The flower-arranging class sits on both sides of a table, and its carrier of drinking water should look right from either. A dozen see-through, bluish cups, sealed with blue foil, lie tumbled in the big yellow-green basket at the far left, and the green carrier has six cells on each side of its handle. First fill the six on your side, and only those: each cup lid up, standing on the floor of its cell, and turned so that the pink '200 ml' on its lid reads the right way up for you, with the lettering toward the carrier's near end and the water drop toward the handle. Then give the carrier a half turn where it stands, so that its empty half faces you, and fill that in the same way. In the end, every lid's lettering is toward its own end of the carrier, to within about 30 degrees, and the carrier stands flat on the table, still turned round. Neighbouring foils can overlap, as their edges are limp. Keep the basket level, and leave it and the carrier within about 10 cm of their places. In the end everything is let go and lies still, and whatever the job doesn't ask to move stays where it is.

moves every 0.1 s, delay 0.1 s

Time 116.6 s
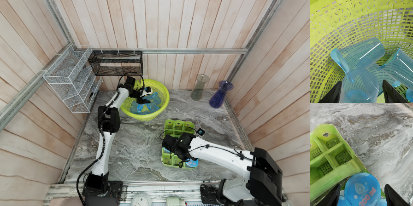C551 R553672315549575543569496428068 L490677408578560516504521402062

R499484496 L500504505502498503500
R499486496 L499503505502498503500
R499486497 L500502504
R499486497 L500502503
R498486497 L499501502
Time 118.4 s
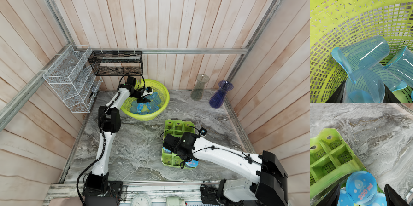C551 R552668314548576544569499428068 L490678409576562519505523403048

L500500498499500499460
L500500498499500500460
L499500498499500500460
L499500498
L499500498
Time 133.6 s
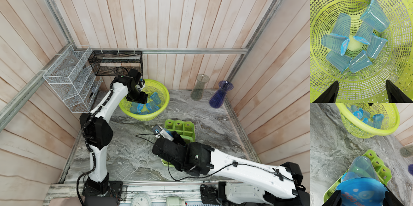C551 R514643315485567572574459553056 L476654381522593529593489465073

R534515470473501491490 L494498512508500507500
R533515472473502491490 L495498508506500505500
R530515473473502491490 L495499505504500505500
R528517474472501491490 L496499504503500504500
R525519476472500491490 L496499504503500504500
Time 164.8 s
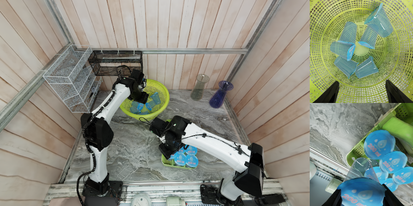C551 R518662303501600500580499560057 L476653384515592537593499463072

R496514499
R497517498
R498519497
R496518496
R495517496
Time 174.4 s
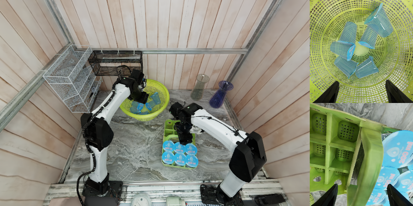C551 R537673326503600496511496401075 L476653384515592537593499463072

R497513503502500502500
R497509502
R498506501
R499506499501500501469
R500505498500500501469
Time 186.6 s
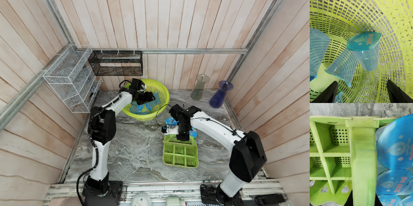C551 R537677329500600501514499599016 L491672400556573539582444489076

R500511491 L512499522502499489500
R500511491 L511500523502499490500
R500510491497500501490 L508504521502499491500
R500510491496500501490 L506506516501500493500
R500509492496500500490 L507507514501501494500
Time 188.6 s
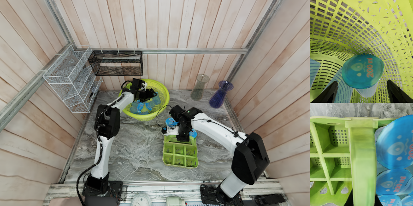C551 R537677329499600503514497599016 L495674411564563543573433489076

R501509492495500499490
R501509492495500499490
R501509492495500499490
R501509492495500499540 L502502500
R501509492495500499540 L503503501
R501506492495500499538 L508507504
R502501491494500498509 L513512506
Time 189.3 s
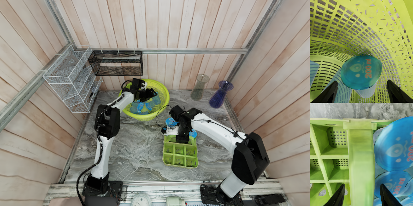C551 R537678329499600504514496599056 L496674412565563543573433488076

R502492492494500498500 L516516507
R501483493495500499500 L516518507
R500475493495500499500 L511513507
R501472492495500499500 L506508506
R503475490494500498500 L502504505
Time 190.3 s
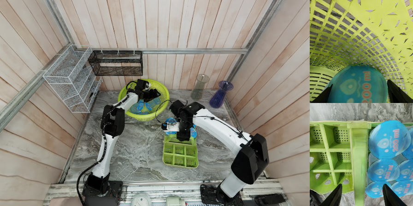C551 R536668330499600504514496599062 L502679415566562542572431487076

R502487490495500499500 L498504502
R503487489495500499500 L499504501
R502488489495500499500 L499503500
R502490490495500499500 L500502500
R502492491496500499500
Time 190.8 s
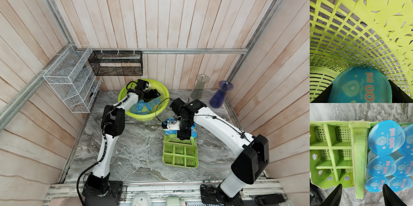C551 R537664329499600504514497599062 L502680415565563543573433488076

R502494491496500499500
R501496491496500499500
R501496491496500499500
R501496491496500499500
R500496493496500500500
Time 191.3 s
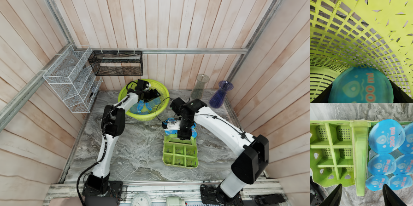C551 R537663329500600503515497599062 L502680415564563543573433488076

R500497494
R499499496
R499501498
hold
hold
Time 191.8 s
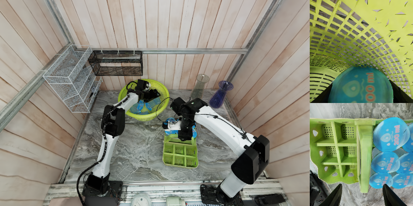C551 R537662327500600500515500599062 L502680415564563543573433489076

hold
hold
hold
hold
L500500500500500500460
L500500500500500500460
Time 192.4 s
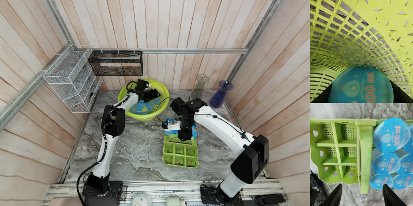C551 R537662327500600499515501599062 L502680415564563543573433489067

L500500500500500499460
L500499500500500499460
L501499500500500499460
L501499500500500499460
hold
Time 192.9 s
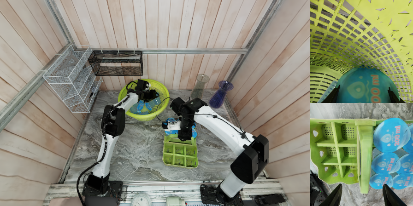C551 R537662327500600499515501599062 L502680415564563543574433489056

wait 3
R505500501500500500509 L502495499
R509500501500500500509 L503490498
R515500501500500500518 L505478496
R521500501500500499514 L508467493
R523501500500499499516 L511453489501502500490
R521499498500499500509 L513441486503502500490
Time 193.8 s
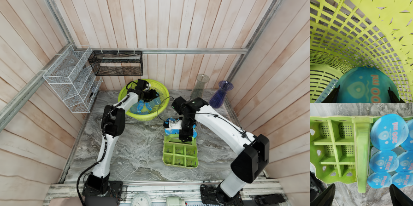C551 R540663328500600499516501599086 L502680415564565542574433492056

R516497497501498500505 L513441487505502499490
R511496497 L512435483508504498490
R508497496 L512426480511507497490
R508498496 L511424479512508497490
R508498496 L508424475514510497490
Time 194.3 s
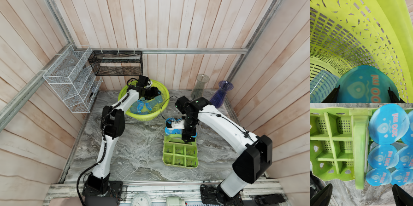C551 R542663329500600499515501599092 L505668411565564541573433489056

R507497497 L503431473514511498490
R504498498 L500436471515512498490
R502499499 L500449477512510499490
R502501499 L501449475513511499490
L501447472515511498490
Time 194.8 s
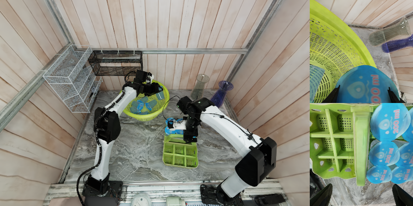C551 R544662328499600500514500599092 L507651404571558541570433474056

L501444465516513498490
L501447472515511498490
L502442472517511497490
L501445469517511497490
L500445462518512497490
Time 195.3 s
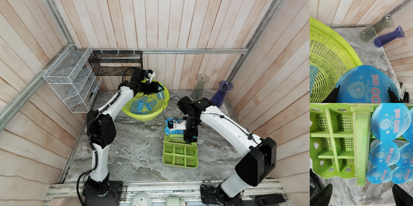C551 R544663328499600500514500599092 L507641395575554538566436460056

L501450470516510497490
L500449468517511496490
L500450465518511496490
L498452458518512497490
L499456466516510497490
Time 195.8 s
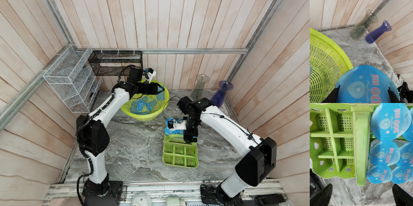C551 R544663328499600500514500599092 L508631384580549535560440446056

L499455465517511496490
L498458462517511496490
L497462454517512496490
L498464463516510496490
L498463461517511495490
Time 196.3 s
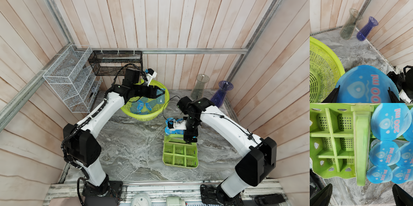C551 R544663328499600500514501599092 L508623371585543531552446433056

L497465459518511495490
L495469451517512496490
L497470461515510496490
L496471460516511495490
L495478458517512495490
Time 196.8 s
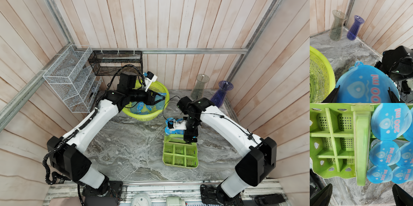C551 R544663328499600499514501599092 L507616358589537525542453422056

L494484449516513495490
L496482460515511496490
L496483461516511494490
L494489460517512494490
L492499453516513494490
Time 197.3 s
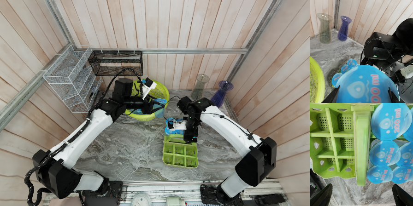C551 R544663328499600499514501599092 L506616344593532518530461413056

L493504454517514494490
L493507458519514493490
L494511463519513493490
L494517472518511493490
L494521478518509493490
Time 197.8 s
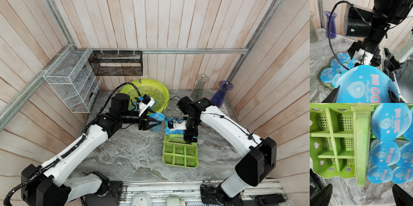C551 R544663328499600499514501599092 L504626329596528507516469406056

L493523483519508493490
L492524491519506493490
L491522497519504493490
L490523502519502493490
L493512503516501494490
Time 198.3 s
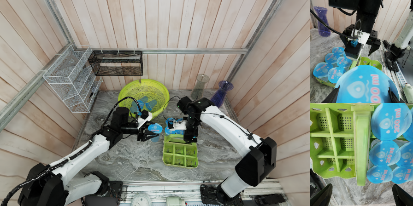C551 R544663328499600499514501599092 L501642324597525503509479403056

L493515506515500495490
L491517510515499496490
L487528512514497497490
L490521509512497498490
L488518509513497498490
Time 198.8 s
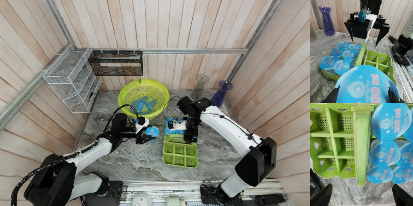C551 R544663328499600499514501599092 L498655326597523507511487401056

L486516512515495497490
L483525514514493498490
L487519509512495499490
L489513509513495499490
L489507511514495498490
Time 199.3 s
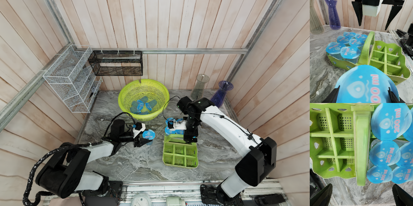C551 R544663328499600499514501599092 L493668329596523514516492402056

L488511510512494499490
L489512508510495500490
L492504507510496500490
L494502508510496500490
L495503506508496500490
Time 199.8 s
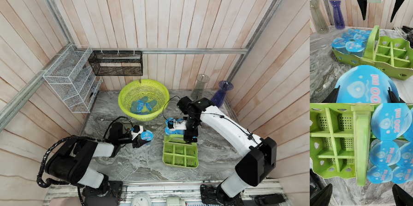C551 R544663328499600499514501599092 L490673330596522519520498402056

L495506505506496500490
L494506505506496500490
L494504505506497500490
L495503505506497500490
L496503504505497500490
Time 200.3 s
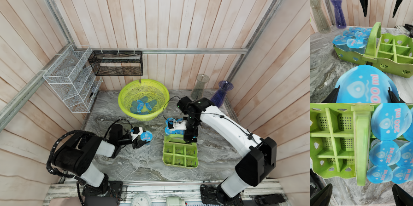C551 R544663328499600499514501599092 L489676331595521521521500402056

L496502503505498500490
L497500503504498501490
L497497504505498501490
L497497503504498501490
L497497503504498500490
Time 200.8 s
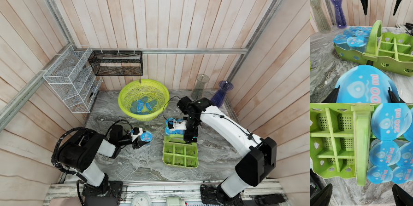C551 R544663328499600499514501599092 L489678331595521521521501402056

L497497503504497500490
L497497503503498500490
L498497502503498500490
L498497502
L499498501
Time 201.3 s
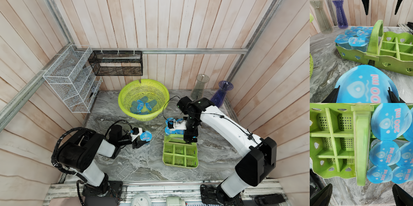C551 R544663328499600499514501599092 L488678332595521523523503403056

hold
hold
hold
hold
hold
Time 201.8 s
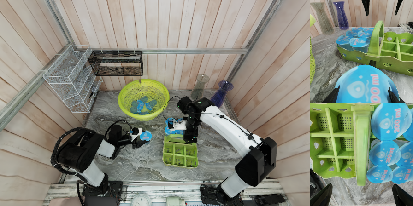C551 R544663328499600499514501599092 L488677332595520524524505403056

L500502500
L500504500
L500509500
L500515500
L500520499
L500520499
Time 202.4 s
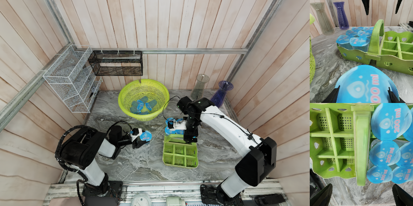C551 R544663328499600499514501599092 L488679332595520524524505403056

L500515500
L501511500
L501507500
L500506500
L500506499
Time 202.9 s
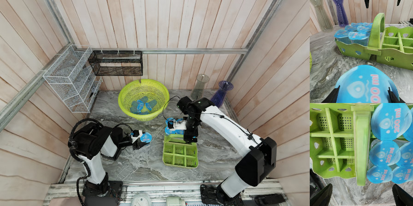C551 R544663328499600499514501599092 L488683332595520524524506403056

L500506499
L500506499497500501525
L500507499497500501525
L500507498497500501522
L500507498497500501500
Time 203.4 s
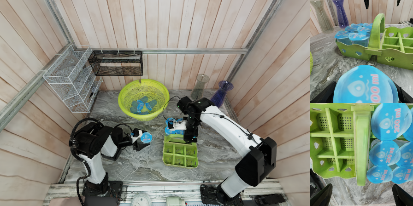C551 R544663328499600499514501599092 L488683332595519525524507403079

L500506499497500501500
L500505499
L500504499
L500503499
L496498499
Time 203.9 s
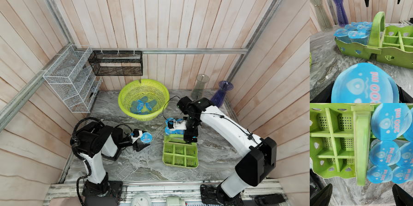C551 R544663328499600499514501599092 L488684332595520524524506403080

L491494500
L484481498499501501500
L479469494
L487461486497505501500
L497463480492507502500
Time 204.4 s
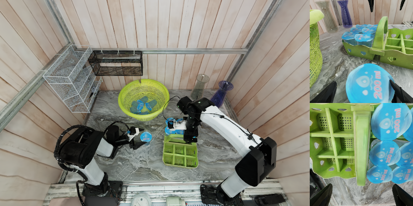C551 R544663328499600499514501599092 L483677334594520528527508404080

L503477480489508502500
L510478484487506504500
L517478483485506505500
L521468485487505506500
L514475491491502505500
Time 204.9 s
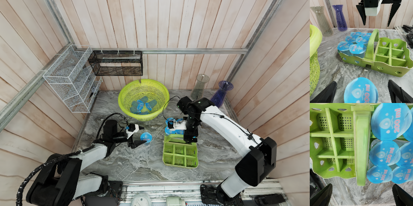C551 R544663328499600499514501599092 L485664329595525520520502402080

L509476494490498507500
L508475494488495510500
L510462495490495511500
L506454499492492512500
L500459502490489515500
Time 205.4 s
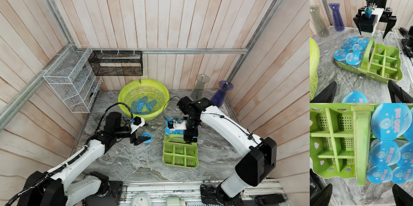C551 R544663328499600499514501599092 L491649328592534519521497402080

L497473501489489515500
L493478505488487517500
L489482510487485519500
L487485518486483520495
L485488522486482521495
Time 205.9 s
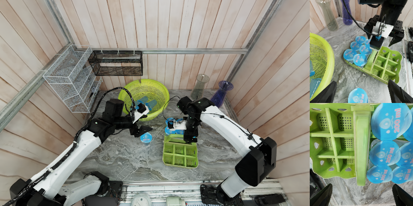C551 R544663328499600499514501599092 L491635333582551527535493407079

R495499501502502501500 L484498524485482520500
R489498501503503502500 L484504525485481520500
R476496503507508504500 L484509528485481519500
R464494505510512506500 L485510530486480518500
R454493506512516509500 L486512533487480516500
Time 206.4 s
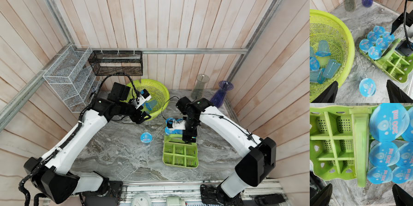C551 R542663328499600501518499598092 L487633346561572532556489418075

R451492508514519511500 L485515534488479515500
R461492509512517510500 L487511524491484511500
R463494510512518510500 L487511525493484510500
R463495510512518511500 L487511528494483509500
R464496509512517510500 L488510531496484508500
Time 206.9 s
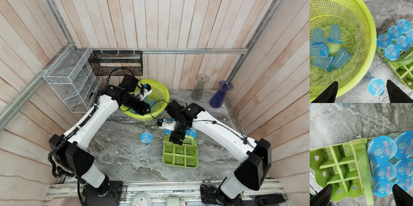C551 R527662328492599513535491593092 L484639359542585532573489432075

R463497509512517511500 L486514534496483507500
R463498511512517512500 L485516534497483507500
R463499511511517512500 L485515537498482507500
R460501511512518513500 L485516538499482507495
R457503512512519515500 L484516538499483506495
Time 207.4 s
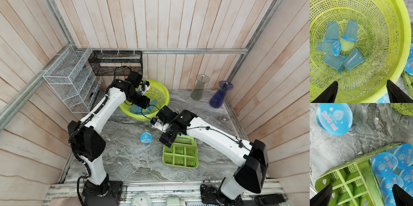C551 R515663327486596525552486585092 L481647373527590533585493448074

R462505511511517513500 L485512531500485505500
R459507512511519515500 L486508524500488504500
R457507512512520517500 L488505518501490504500
R464505511510516514500 L492500512501493502500
R465504510510516515500 L493498507501495502500
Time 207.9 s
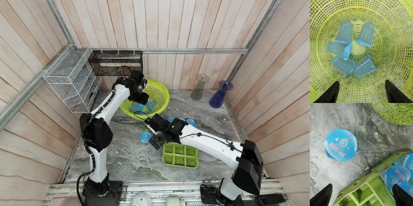C551 R503668327480591536568486572092 L477654383517592535592498460071

R467501511510516515500 L495496504501496501500
R468502509510515515500 L496495503501497501500
R474500509509511513500 L496496502
R477499509508510512500 L496496502
R479497509508510512500 L497498501
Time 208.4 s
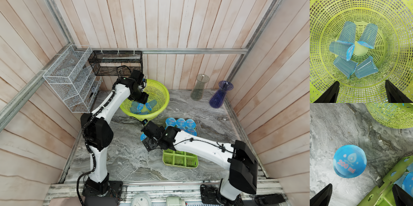C551 R495672327476586545579490560092 L476654384516592536593499463071

R478497507507509511500 L498498501
R479499505507508510500
R480499506506507510500
R483498506506506508500
R483497506506506509500
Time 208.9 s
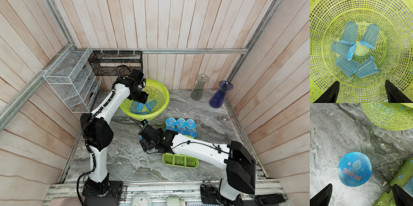C551 R491673328474582550585495553092 L476653384515592537593500464071

R483497505506506509500
R485497504505505508500
R487496504505503506500
R489496504504502505500
R490496504504502504500
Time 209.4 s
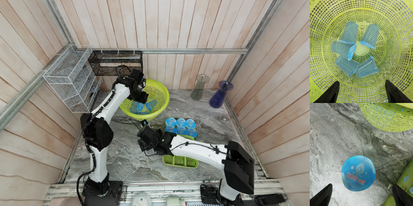C551 R489673328472580553587498549092 L475653384515592537593500464071

R490496504504502504500
R490496503504501504500
R492496503503501503500
R495497502502501502500
R498499502
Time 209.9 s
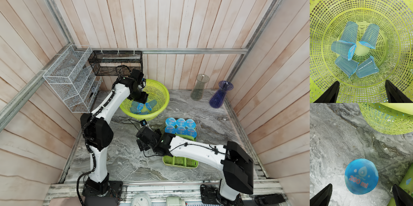C551 R487673328471578555588499548092 L475653384515592537593500464071

R498499501
R499498500
R499498500
R499498500
R499498501
R499498501
R499498500
R499498500
R499498500
hold
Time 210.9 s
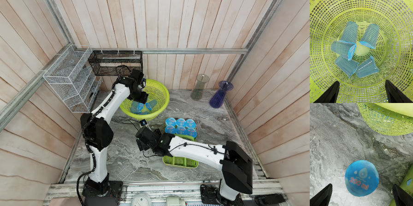C551 R487673329471577556588499547092 L475653384515592537593500464071

hold
hold
hold
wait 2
R500502501 L503503504501501498500
R499503503 L507507508502502496500
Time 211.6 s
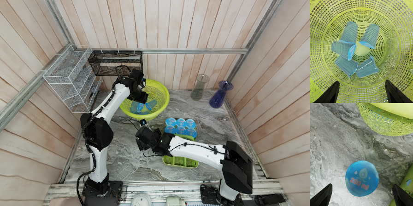C551 R487672329471577556588499547092 L476653384515592537593500464071

R497506506500501500500 L515516516504504492500
R495507510 L521527522505507489500
R495505510 L521525520505507489500
R495506511501502502500 L523527522507509488500
R494506512502502503500 L525526523510510486500
